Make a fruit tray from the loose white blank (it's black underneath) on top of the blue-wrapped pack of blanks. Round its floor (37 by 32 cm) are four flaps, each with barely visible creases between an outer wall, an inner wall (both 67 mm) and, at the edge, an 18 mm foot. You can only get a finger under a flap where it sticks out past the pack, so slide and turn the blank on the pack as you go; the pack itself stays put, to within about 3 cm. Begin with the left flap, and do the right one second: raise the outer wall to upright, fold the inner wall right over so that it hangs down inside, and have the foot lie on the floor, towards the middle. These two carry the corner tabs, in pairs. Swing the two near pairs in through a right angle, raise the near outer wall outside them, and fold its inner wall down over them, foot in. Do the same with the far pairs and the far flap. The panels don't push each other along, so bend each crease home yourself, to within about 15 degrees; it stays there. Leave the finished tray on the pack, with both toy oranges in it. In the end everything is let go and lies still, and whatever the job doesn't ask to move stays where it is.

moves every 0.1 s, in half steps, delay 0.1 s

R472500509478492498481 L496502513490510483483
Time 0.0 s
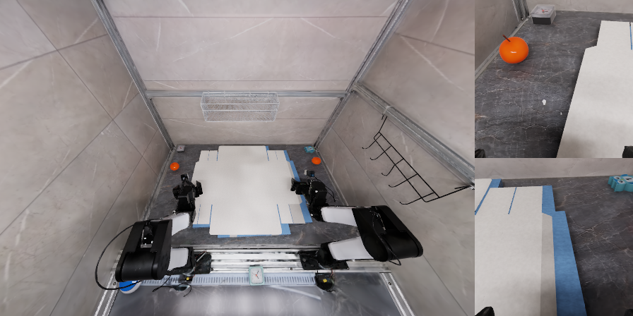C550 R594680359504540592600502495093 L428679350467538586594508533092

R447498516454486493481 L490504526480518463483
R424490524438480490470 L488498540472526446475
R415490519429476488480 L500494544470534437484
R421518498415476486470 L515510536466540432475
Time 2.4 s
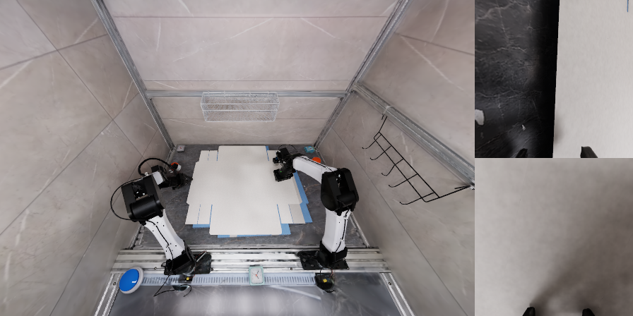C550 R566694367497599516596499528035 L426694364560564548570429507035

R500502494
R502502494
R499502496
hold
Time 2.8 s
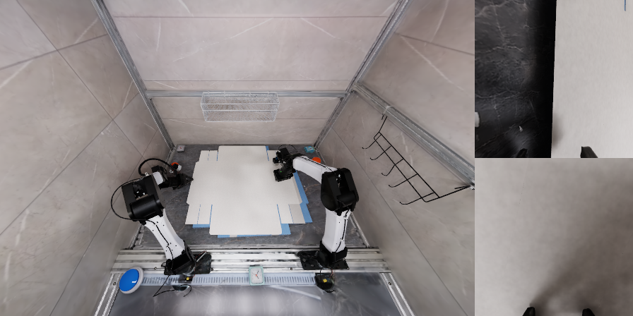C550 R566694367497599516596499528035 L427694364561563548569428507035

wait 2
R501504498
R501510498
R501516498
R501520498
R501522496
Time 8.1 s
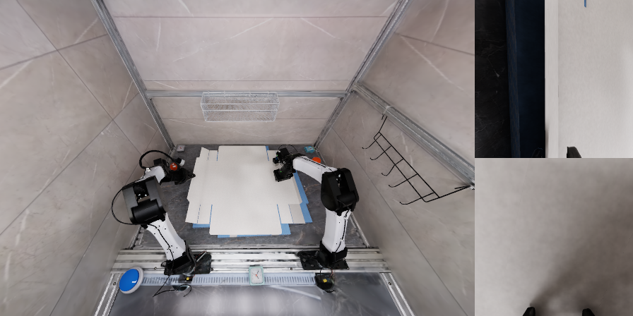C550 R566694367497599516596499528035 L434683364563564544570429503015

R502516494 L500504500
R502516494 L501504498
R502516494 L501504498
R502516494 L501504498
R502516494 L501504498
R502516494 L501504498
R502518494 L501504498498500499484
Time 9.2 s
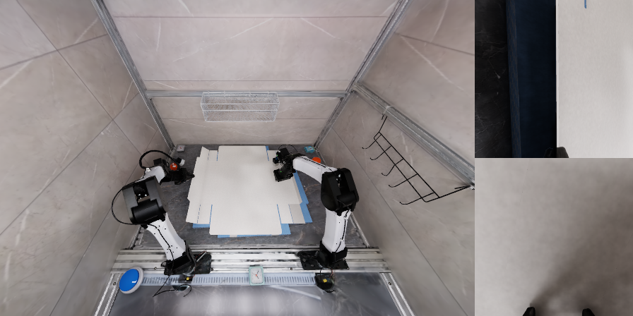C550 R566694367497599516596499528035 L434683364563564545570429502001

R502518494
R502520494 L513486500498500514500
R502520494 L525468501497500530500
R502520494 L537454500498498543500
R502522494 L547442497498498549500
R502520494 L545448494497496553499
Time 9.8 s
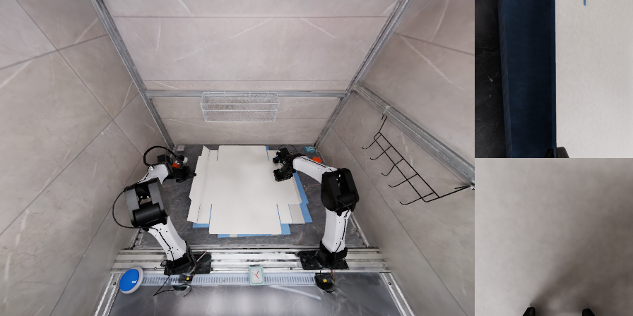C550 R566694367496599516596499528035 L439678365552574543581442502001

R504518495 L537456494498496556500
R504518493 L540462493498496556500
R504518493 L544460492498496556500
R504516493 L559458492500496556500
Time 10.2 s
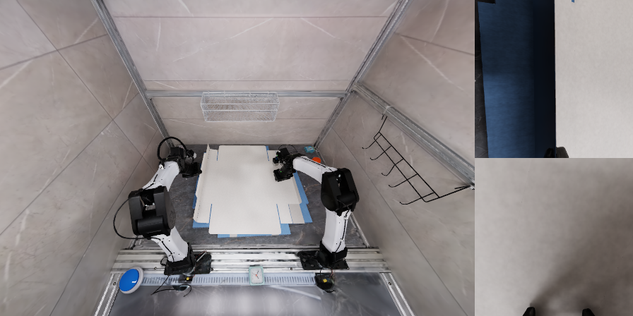C550 R566694367496599516596499528035 L449673366531585543594465502001

R504516493 L571452493500496558500
R504516493 L577458493500496558500
R504514493 L577466493502496559500
R504514495 L568488495502496559500
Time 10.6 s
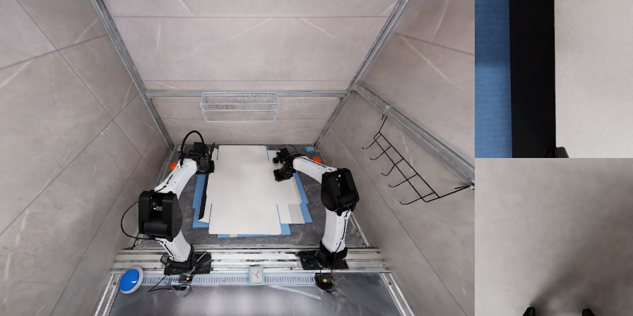C550 R566694367496599516596499528035 L462669365510590542599488501001

R504514493 L561512497500496558500
R504514493 L552530499499496560500
R504514495 L546538499499496560500
R504514495 L529546500499496560500
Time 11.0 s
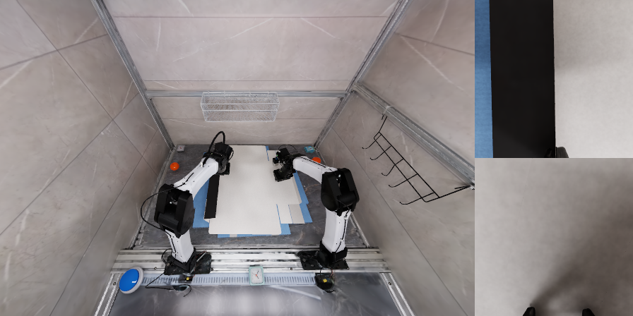C550 R566694367496599516596499529035 L477672365483589543598519501001

R504514495 L515550500499498560500
R504516495 L494552498499498560500
R504516495 L482552499499498560500
R504518495 L477530500499498546500
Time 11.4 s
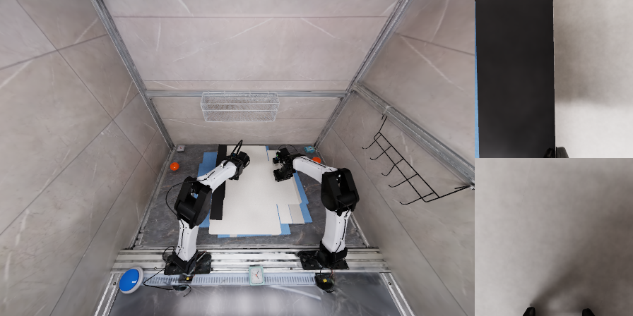C550 R566694367496599516596499529035 L482682365460581543590543501001

R504518493 L479508502499498531500
R504518493 L479490500501498519540
R504518495 L481484501500498513540
R504518493 L483488501500500513528
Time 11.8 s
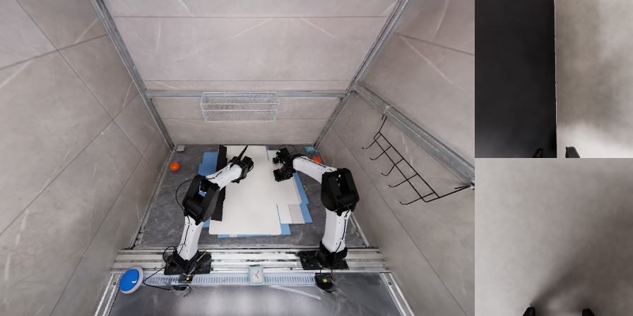C550 R566694367496599516596499529035 L481685365453578542586552501039

R504516493 L486488504501500511500
R504516495 L488488507502500507500
R504516495 L492494506
R504516493 L495498503
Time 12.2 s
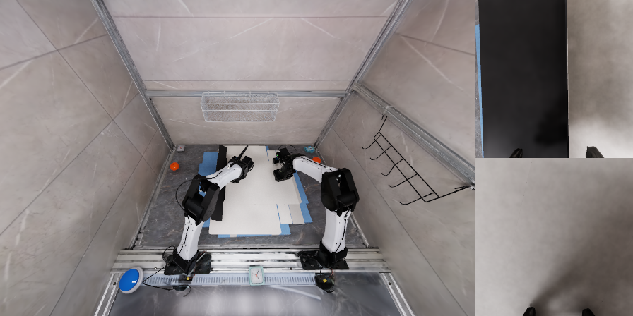C550 R566694367496599516596499529035 L480683365450576542584555501042

R504514495
R504514495 L506482500498498487517
R504514493 L515464500495496474517
R504514495 L513450500491494460521
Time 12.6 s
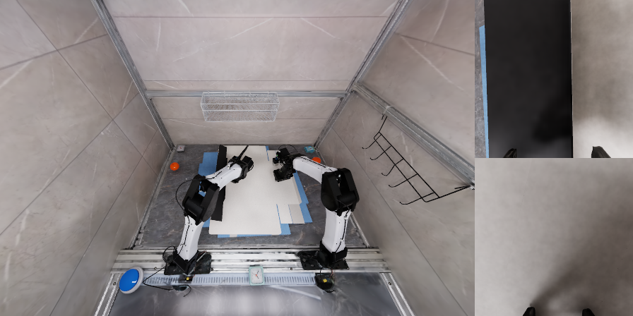C550 R566694367496599516596499529035 L480682365451576542584554501058

R504514495 L501442496487494450513
R504514495 L486438490484492447516
R504512495 L481430486485494446510
R504512495 L473440486483496445505
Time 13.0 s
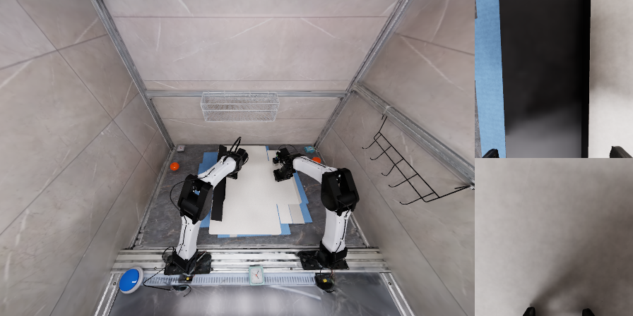C550 R566694367496599516596499529035 L477677367462586535592539503077

R504512495 L467458484483500445500
R504512495 L461474484481502444500
R504512495 L463480485481504444500
R504512495 L487508486487506452500
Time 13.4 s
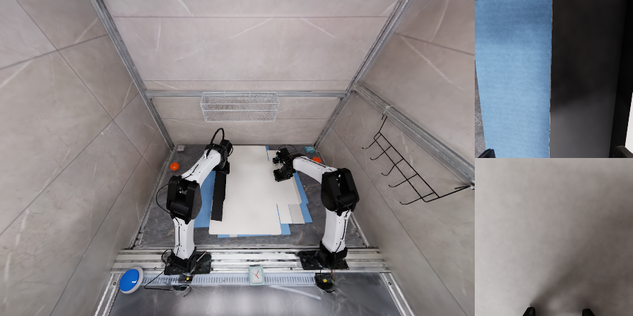C550 R566694367496599516596499529035 L467673366480595525598519506080

R504512495 L512534487495508461500
R504512495 L528554489501508469500
R504512495 L537562496506508473500
R504512495 L526548512511506476482
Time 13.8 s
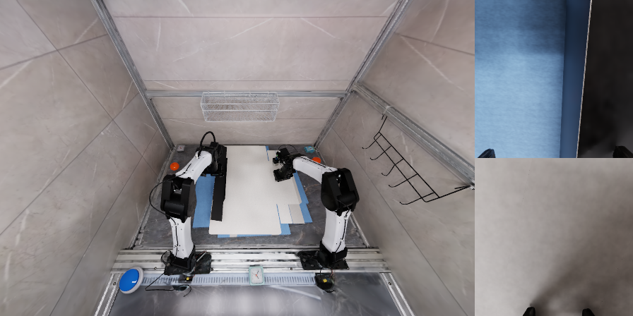C550 R566694367496599516596499529035 L464684362493599515600506504080

R504512495 L516540517514504479482
R504512495 L513522520514504479476
R504512495 L508512517512502479485
R504512495 L506502516511502478478
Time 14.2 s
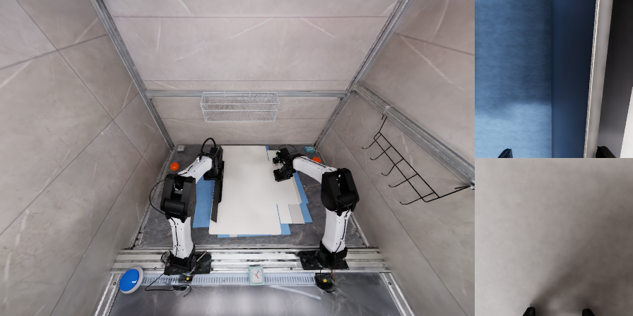C550 R566694367496599516596499529035 L464690363497599517600502503052

R504512495 L507500512509502478486
R504512495 L508500509509502478478
R504512495 L508502507507502477485
R504512495 L512498503506502479492
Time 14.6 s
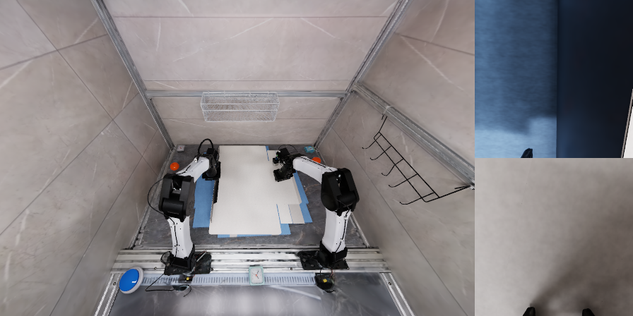C550 R566694367496599516596499529035 L463692364503598518600496503024

R504512495 L511492505507502483500
R504512495 L512490503506502487500
R504512495 L512490503508500488500
R504514495 L510490503507500490500
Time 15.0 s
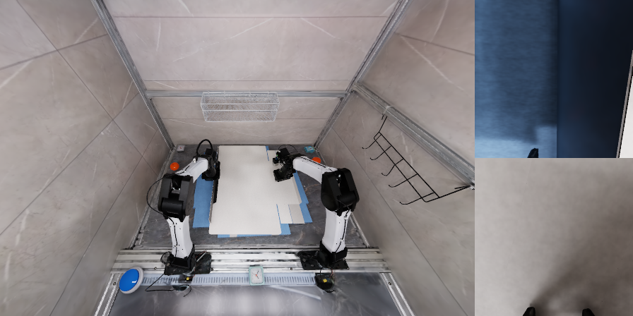C550 R566694367496599516596499529035 L463693364506598519600494503020

R504514495 L510490503505500489500
R504514495 L509484505507500490500
R504514495 L508480507507500492500
R504514495 L507484504506500495500
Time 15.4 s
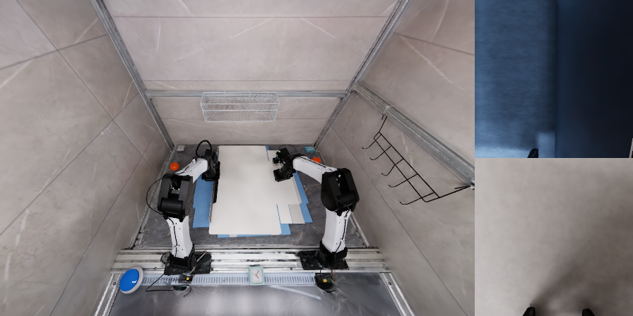C550 R566694367496599516596499529035 L464693364509598520599490503020

R504514495 L506490502
R504514495
R504514495
R504514495
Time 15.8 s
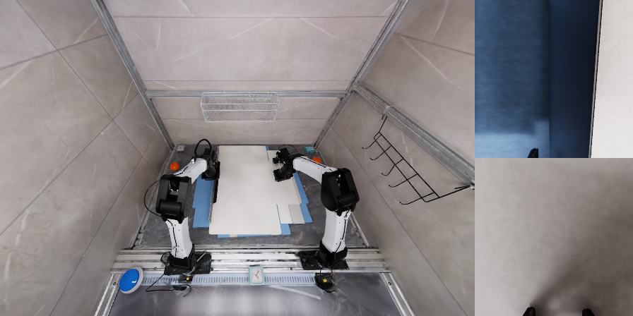C550 R566694367496599516596499529035 L464691365511597522599488503020

R504514495
R504516495
R512466493499510516500
R521418493502520536500
R564410489505528554500
R610406494513536562500
R637416502522538567500 L498502499498500499480
R638430513529534567500 L498502499498500499480
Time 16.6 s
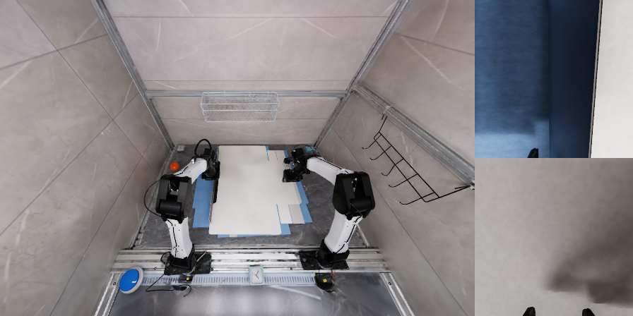C550 R583689361474596514596525508035 L464691365511597522599488503007

R628440518533528566500 L498502499500500500493
R624442519535526564500 L502504499
R602468521538524563500 L502504499
R582504520538524563500
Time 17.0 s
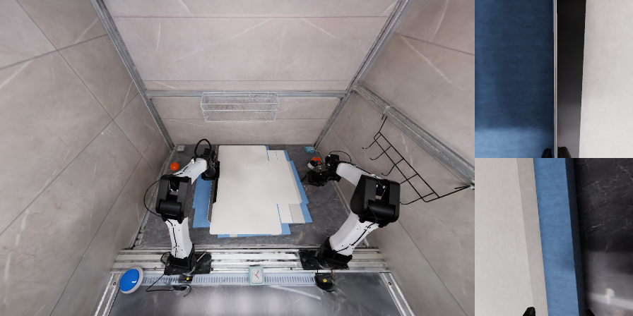C550 R607686360451582530584554490035 L464691365510597522599489503004

R534534518528512546500 L501500498
R504538522523502528500 L501496498
R494508534526496510500 L523496494
R501494538527498500500 L545494490
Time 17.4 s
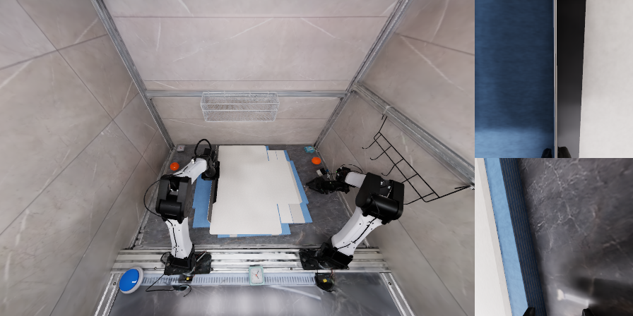C550 R610696358438569537569571486035 L464691365510597522599489503004

R504494528520498497500 L560494486
R506494523514498496500 L571494483
R507496519510500495500 L571496483
R508496517508500494500 L567500484
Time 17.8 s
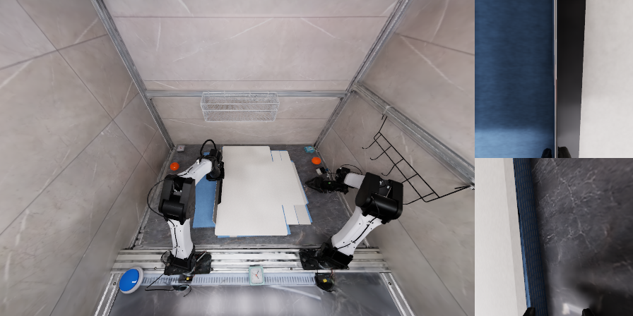C550 R610696360437566541569572490035 L474691363511597521599488502004

R508496517508500494500 L543500489
R508496515506500493500 L520500495
R509496513506500495500
R507496510
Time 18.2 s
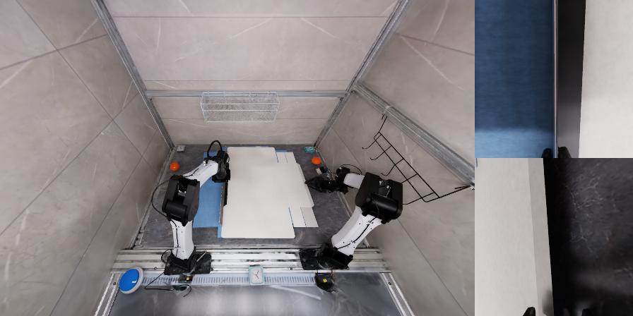C550 R610696361437566542569572492035 L480691361512597521599487502004

R508496509
R506496508
R506496508
R505496506
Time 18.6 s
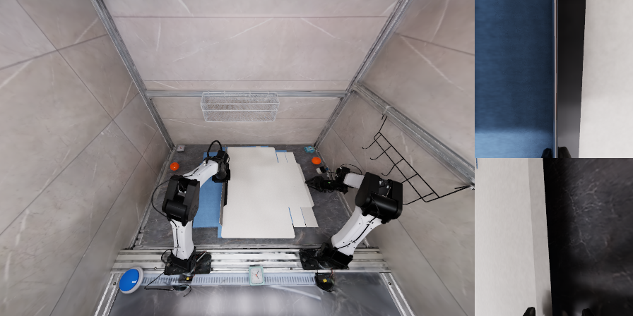C550 R610696362438566542570571493035 L480691361512597521599487502004

R503496503 L497498503
R502496501 L497498503
R500496500 L497498503
R500496500
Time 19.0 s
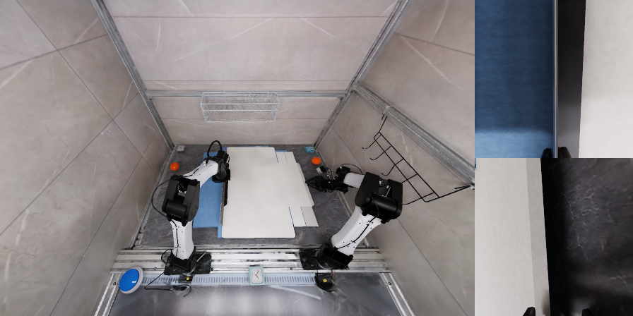C550 R611696362438566543571570493035 L480691361512597521599488503004

R500496500
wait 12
R485496502502496501500
R472494502502492501500
R462496503502488501500
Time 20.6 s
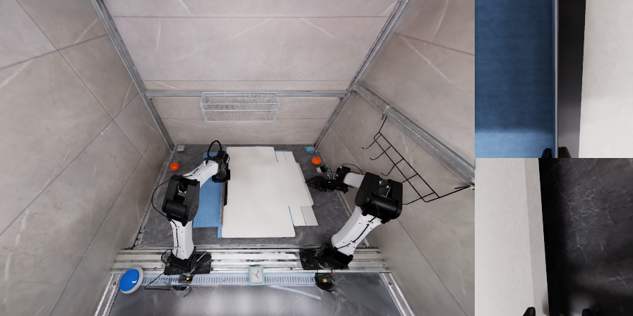C550 R610696362438566542571570493035 L480691361511597522599488503004

R453496505500486500500
R462480503502490501500
R475464501504494501500
R484446499504498501494
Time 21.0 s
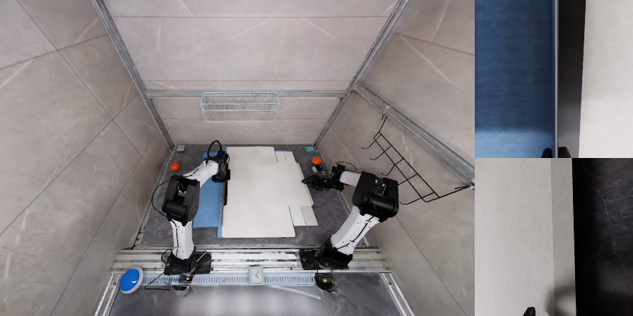C550 R604695363436566538571570497035 L480691361511597522599488503004

R485428502506500502494
R488422505508500500483
R489430503506500502486
R488452499501500502493
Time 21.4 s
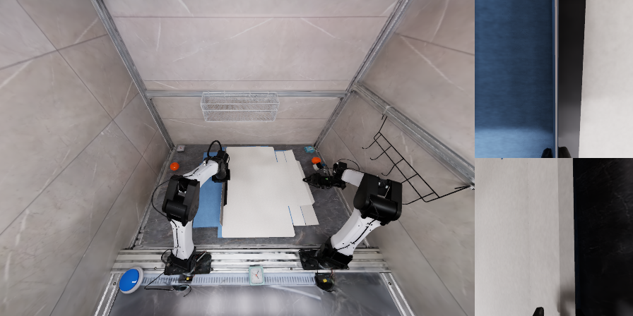C550 R604687363436566540571570499016 L479691361510597522599489503004

R488470497
R488478497
R490480499
R491480502
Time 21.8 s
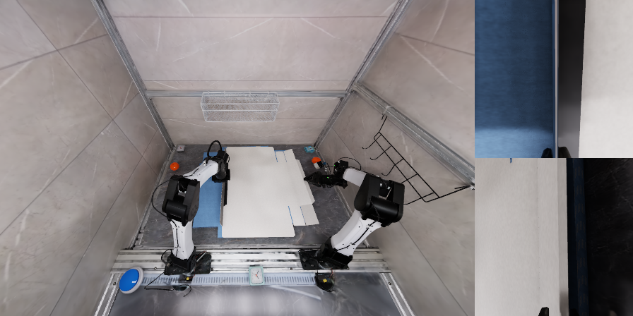C550 R604686362436566539571570498016 L479691361510597522599489503004

R491478502
R493480502
R495484503
R498492501
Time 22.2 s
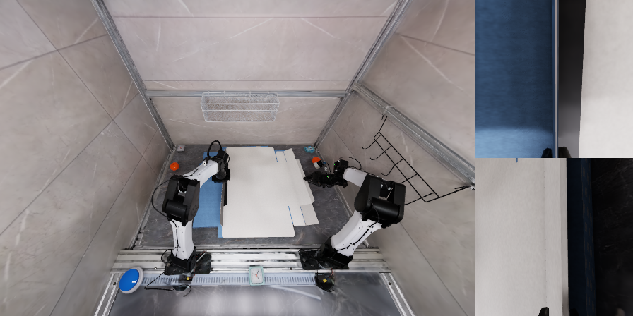C550 R603684362435565539571571499016 L479691361510597522599489503004

hold
hold
hold
R500502500502500501485 L502500501500500500514
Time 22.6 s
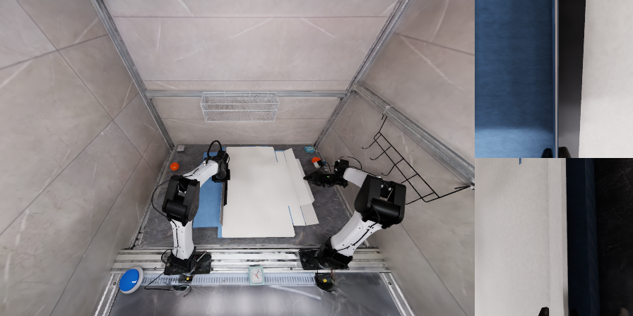C550 R602683362435565539570571498016 L479691361510597522599489503004

R500502500502500501485 L502500501500500500513
L502500501498500499510
R502504499 L501504496
R502504499 L500506494
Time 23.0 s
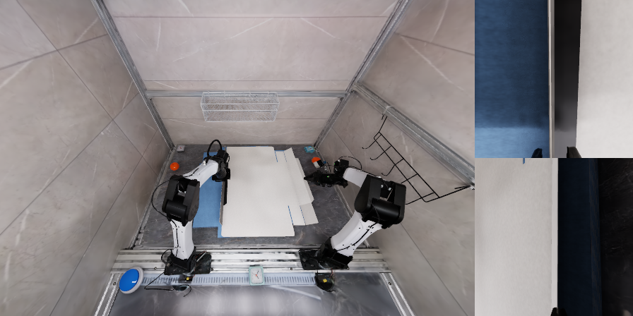C550 R602683363435564540570571500000 L480690363511597523599488503015

R502504499 L498510491
R490486497499502483500 L498510491
R478466498499502466500 L498510491
R465454498499502452500 L498510491
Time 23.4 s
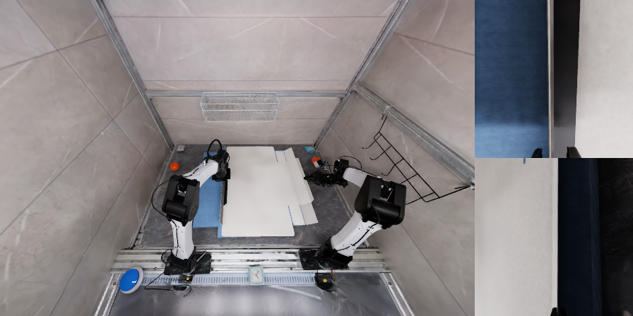C550 R601681363438567540574568500001 L480690363511597523599488503015

R461454497499502446500 L498510493
R466468496496502443500 L498508493
R470480495494504440500 L497508495
R465480498494506440500 L499508498
